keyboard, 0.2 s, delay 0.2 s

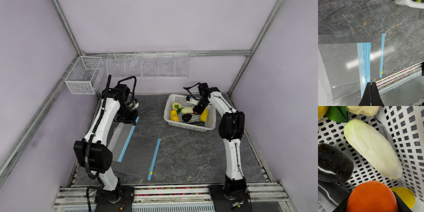R 284 807 631, -11 98 19, 59 -9 80, 57. L -136 648 417, 29 96 3, 93 -27 -24, 3. Camera 886, 0 77 64, 100 0 0

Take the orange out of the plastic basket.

R> x5 L> x3
